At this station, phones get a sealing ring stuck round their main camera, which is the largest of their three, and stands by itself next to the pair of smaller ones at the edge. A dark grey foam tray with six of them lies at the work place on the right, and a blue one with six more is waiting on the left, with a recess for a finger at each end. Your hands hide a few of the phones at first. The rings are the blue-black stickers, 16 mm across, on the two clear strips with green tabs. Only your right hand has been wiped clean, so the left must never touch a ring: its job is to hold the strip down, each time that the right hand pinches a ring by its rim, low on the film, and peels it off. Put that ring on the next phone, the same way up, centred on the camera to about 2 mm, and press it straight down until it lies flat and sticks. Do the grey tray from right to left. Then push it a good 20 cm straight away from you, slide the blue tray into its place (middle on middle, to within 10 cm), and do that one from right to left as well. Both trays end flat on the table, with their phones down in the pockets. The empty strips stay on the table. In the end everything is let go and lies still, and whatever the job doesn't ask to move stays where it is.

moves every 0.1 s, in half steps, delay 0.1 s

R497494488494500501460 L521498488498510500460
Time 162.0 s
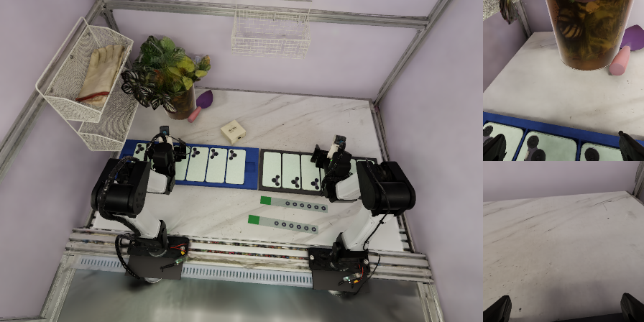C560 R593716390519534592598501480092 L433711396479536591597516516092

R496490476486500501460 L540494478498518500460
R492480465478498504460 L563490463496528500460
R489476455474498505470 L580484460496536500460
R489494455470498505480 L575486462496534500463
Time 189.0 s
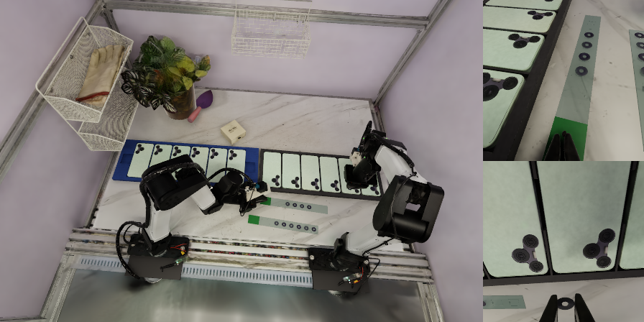C560 R606715347500600497599499484013 L528727339587547510510503400002

R531496529506496499500 L491516495497500506500
R527492529508496497500 L491516495495500507500
R525490528508496497500 L491516495495500507500
R523490526508496497500 L491516495495500507500
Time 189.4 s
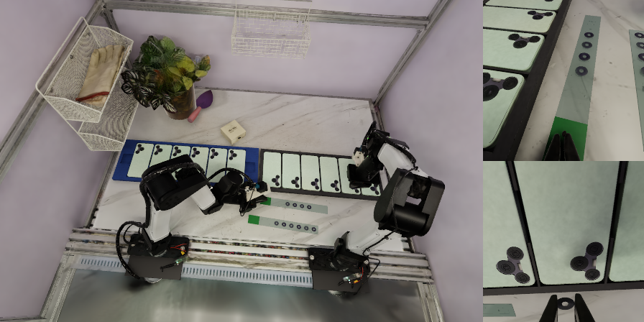C560 R609717349500600497599499485013 L528727339587547510510503400002

R525490526508498497500 L491516495497500506500
R527490525508498497500 L492516497497500506500
R523488524508498497500 L492516497497498508500
R516486520508498497500 L492516497495498509500
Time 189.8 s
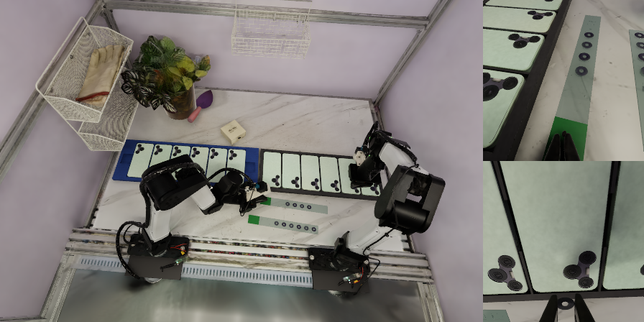C560 R611719350500600497599499485013 L528727339587547510510503400002

R512484519508498499500 L491516495495500507500
R510482517506498499500 L491516495495500507500
R510482515506500499500 L491516495495500507500
R510482517506500499500 L491516495497500506500
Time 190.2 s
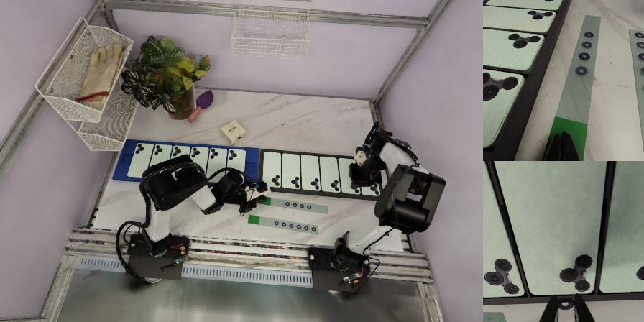C560 R612718351501600498599499486013 L528727339587547510510503400002

R507486511 L492516497497500506500
R502492504 L492516497497498508500
R498496498 L491516495495498509500
R496498496 L491516495495500507500
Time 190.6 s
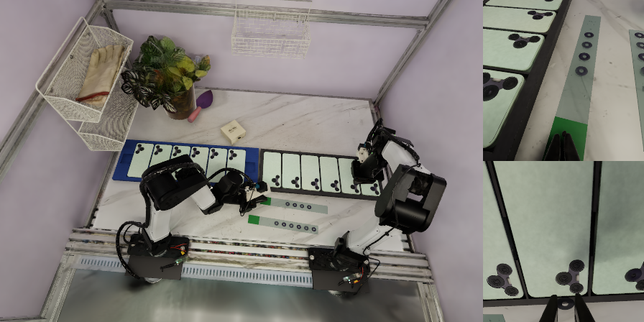C560 R613717352501600500599499486013 L528727339587547510510503400002

L491516495495500507500
L491516495495500507500
L491516495497500506500
L491516495497500506500
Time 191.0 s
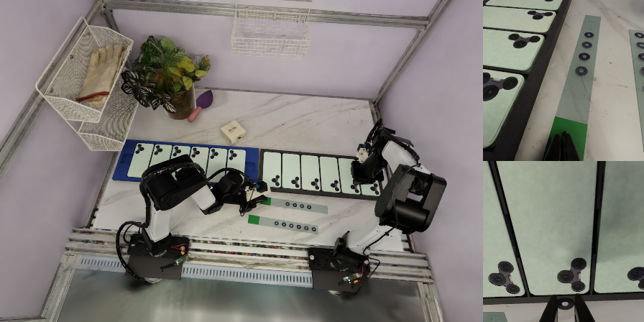C560 R613717352501600500599499486013 L528727339587547510510503400002

R502506502 L492516497497500506500
R504512502 L491516495497500506500
R502520502 L491516495497500506500
R502528502 L491516495495498507500
R500536500 L491516495495500507500
R500540496 L491516495495500507500
R499536494 L491516495497500506500
R500534496 L492516497497500506500
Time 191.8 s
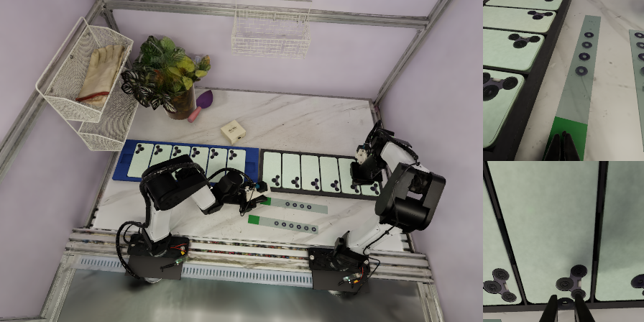C560 R613720352501600500599499486013 L528727339587547510510503400002

R500532496 L492516497497500506500
R500530496 L491516495495500507500
R498530496 L492516497497498506500
R497530494 L492516497497498508500
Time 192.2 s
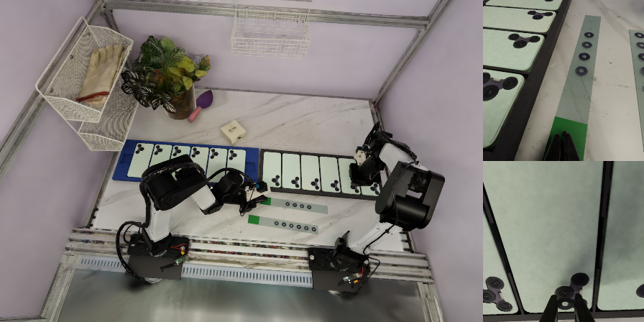C560 R613722353501600500599499486013 L528727339587547510510503400002

R497526494 L492516497497500506500
R500522496 L491516495495500507500
R500518496 L491516495495500507500
R498516496 L491516495497500506500
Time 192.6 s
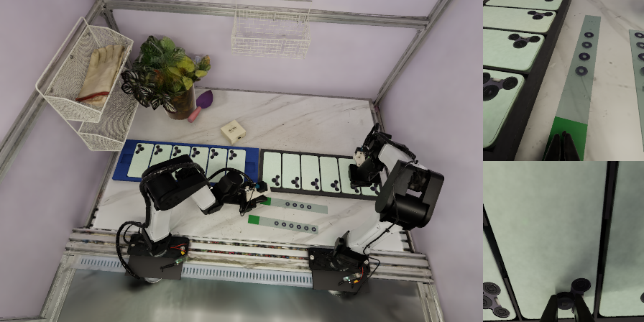C560 R613723352501600500599499486013 L528727339587547510510503400002

R497516494 L491516495497500506500
R497516494 L491516495497500506500
R500514496 L491516495495500507500
R500510498 L491516495497500506500
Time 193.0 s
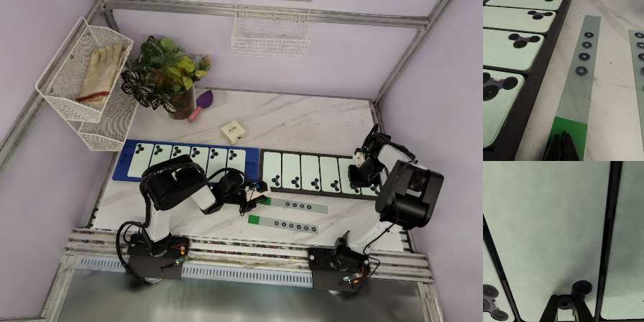C560 R613725352501600500599499486013 L528727339587547510510503400002

R500506498 L491516495497500506500
R500506498 L492516497497498506500
R500506498 L491516495497500506500
R500506498 L491516495495500507500
R500506498498500500527 L491516495495500507500
R500506498498500500527 L491516495497500506500
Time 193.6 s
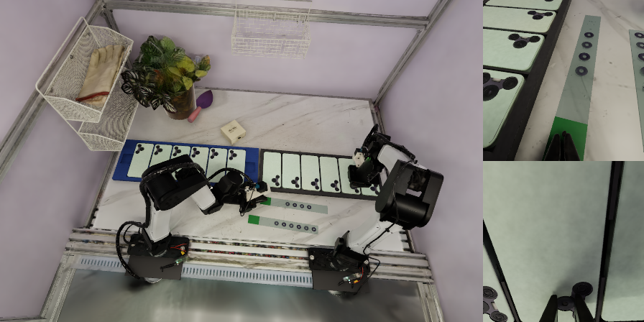C560 R612725352499600501599501486022 L528727339587547510510503400002

R504506498498500498517 L491516495497500508500
R516508494497500492500 L492516497497500506500
R516508494497500490500 L491516495495500507500
R516508494497500490500 L491516495495500507500
R516498496497500490500 L491516495495500507500
R516488496497500490500 L492516497497498508500
R516472496497500490500 L492516497497498508500
R516456496497500490500 L491516495497500506500
R491446489499500492500 L491516495495500507500
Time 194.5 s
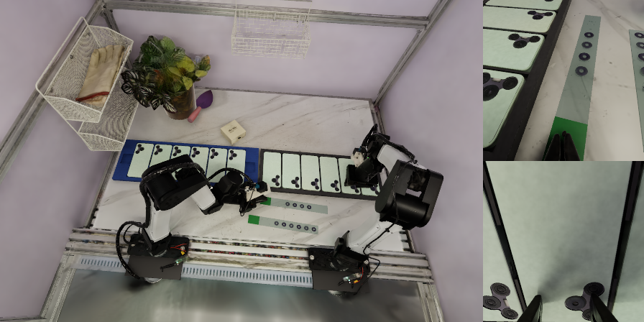C560 R612724352498600500599502486039 L528727339587547510510503400002

R462438480501500494500 L491516495495500507500
R445438471 L491516495497500506500
R426452463 L491516495497500506500
R421470456496504496500 L491516495497500506500
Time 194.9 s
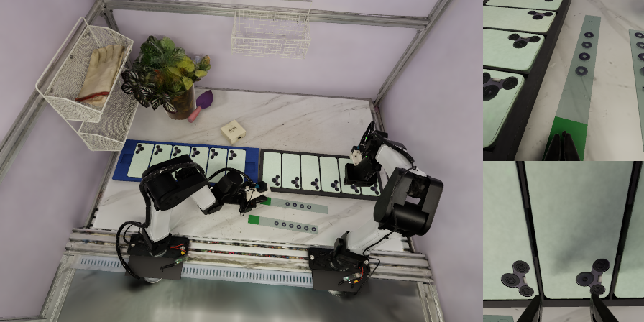C560 R605718350500600502599500489039 L528727339587547510510503400002

R416482450496506496500 L491516495495500507500
R444482464498508496500 L491516495495500507500
R446480467500510496481 L491516495497500506500
R443480470502510496481 L492516497497498508500
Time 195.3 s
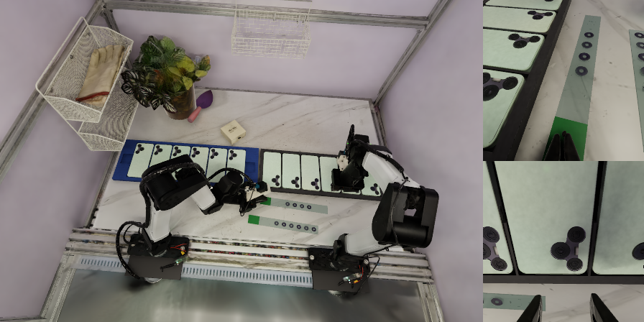C560 R593717345499600500599501489030 L528727339587547510510503400002

R425484459500508496490 L492516497497498508500
R444482467500508498500 L491516495495500507500
R449484469502510498500 L491516495495500507500
R442488468502510498500 L491516495495500507500
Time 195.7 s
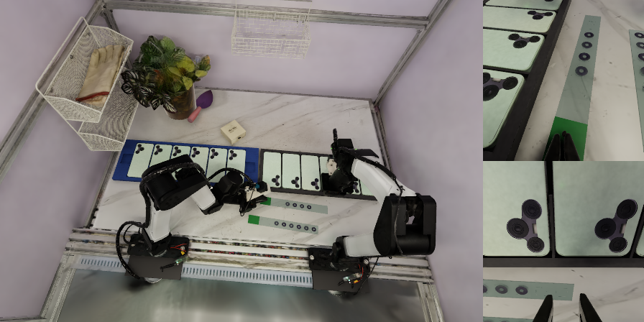C560 R583717340500600499599500489021 L528727339587547510510503400002

R432490463502508498500 L491516495497500506500
R447488473502508498500 L492516497497500506500
R468500481504512498500 L491516495497500508500
R480512486504512498500 L491516495497500506500
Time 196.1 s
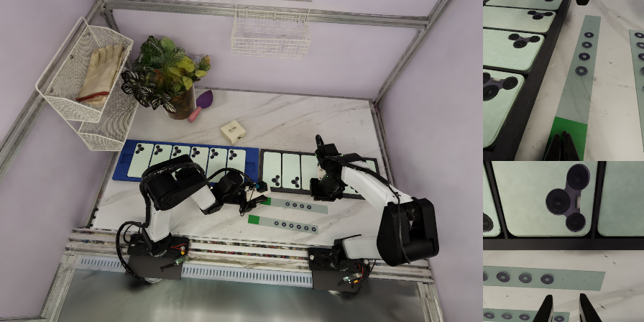C560 R573718336500600499599500489021 L528727339587547510510503400002

R483518490504508498500 L491516495495498507500
R484512500506506497500 L491516495495500507500
R484508506508506499500 L491516495495500507500
R488508505506504499500 L491516495495500507500
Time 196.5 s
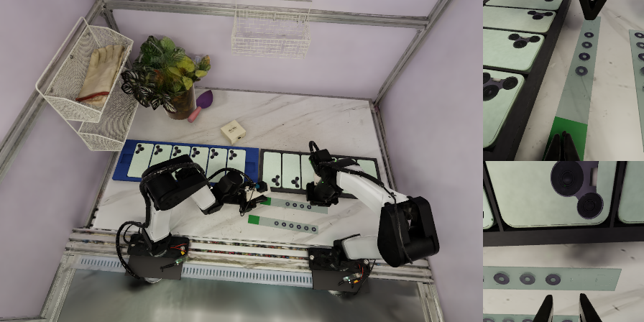C560 R571722333501600498599499487021 L528727339587547510510503400002

R490508503504504498500 L491516495497500506500
R490508503 L492516497497500506500
R490508501 L492516497497498506500
R492506501 L491516495497500506500
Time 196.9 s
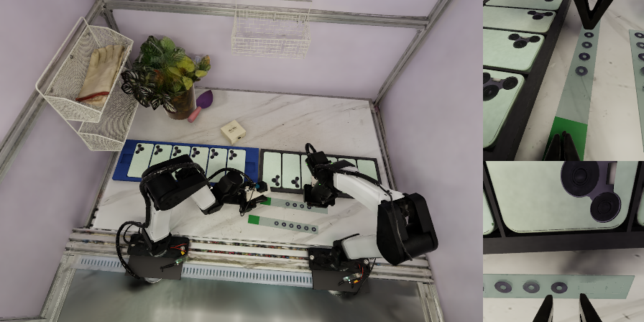C560 R570725333501600498599499487021 L528727339587547510510503400002

R494500503 L491516495497500506500
R496494502 L491516495495500507500
R496492504 L491516495495500507500
R498492502 L491516495497500506500
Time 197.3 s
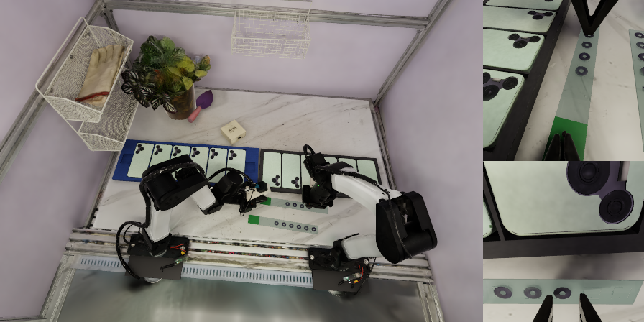C560 R569726333501600498599499486021 L528727339587547510510503400002

R498492500 L491516495497500506500
R500492502 L492516497497500508500
R500492504 L491516495497500506500
R503492506 L491516495495500507500
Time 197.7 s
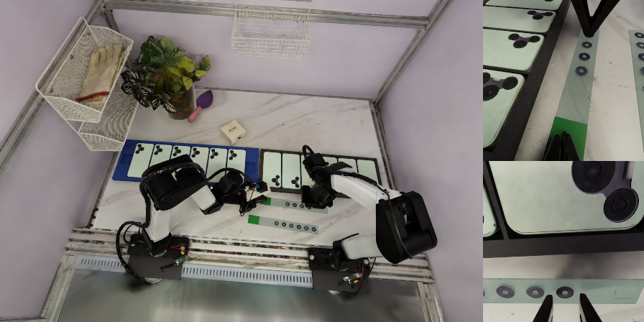C560 R569726333501600498599499486021 L528727339587547510510503400002

R501492506 L491516495495500507500
R500492504 L491516495495500507500
R500494504 L492516497497500506500
R500496502 L492516497497498508500
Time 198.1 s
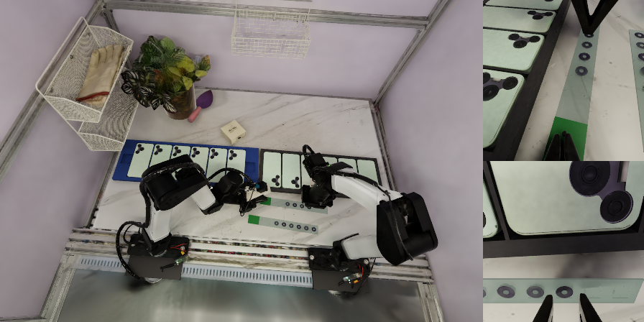C560 R569726333501600499599499485021 L528727339587547510510503400002

L492516497497498508500
L491516495495500507500
R500504498502502502500 L491516495495500507500
R500510496 L491516495495500507500
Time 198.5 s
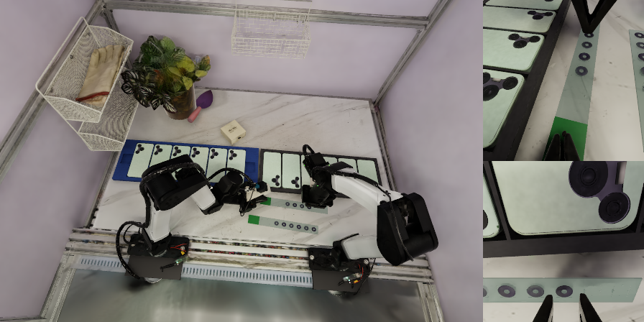C560 R569725333501600500599499485021 L528727339587547510510503400002

R500510496 L492516497497500506500
R499520492 L492516497497500508500
R501526492 L492516497497498508500
R501526492 L492516497495498507500
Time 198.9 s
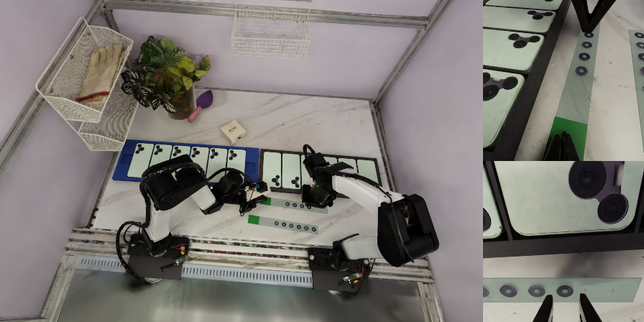C560 R569726333501600501599499485021 L528727339587547510510503400002

R501524492 L491516495495500507500
R501524492 L491516495495500507500
R501524490 L491516495495500507500
R501522490 L491516495497500506500
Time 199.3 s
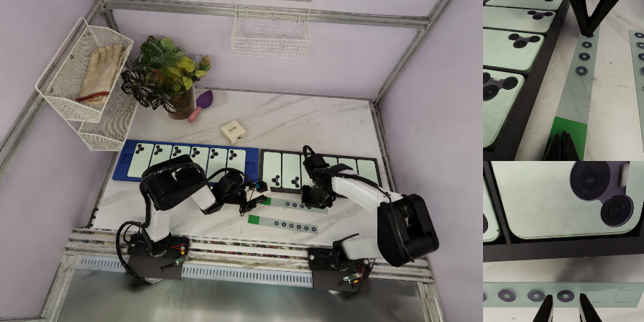C560 R569727333501600502599500485021 L528727339587547510510503400002

R501520490 L492516497497500506500
R501520490 L492516497497498508500
R503518490494502499500 L491516495495500509500
R503518488494502499500 L491516495495500507500
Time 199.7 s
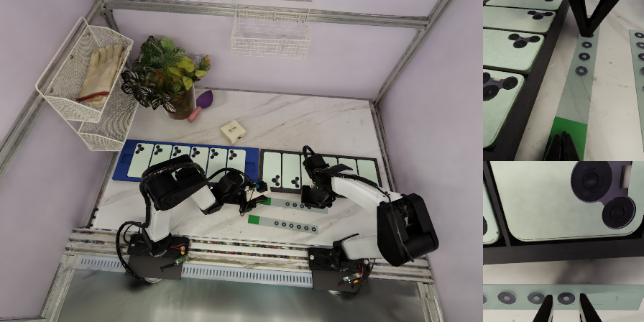C560 R568727334501600502599500484021 L528727339587547510510503400002

R501514490 L491516495495500507500
R501508494 L491516495497500506500
R500506496 L491516495497500506500
R500506496 L492516497497500506500
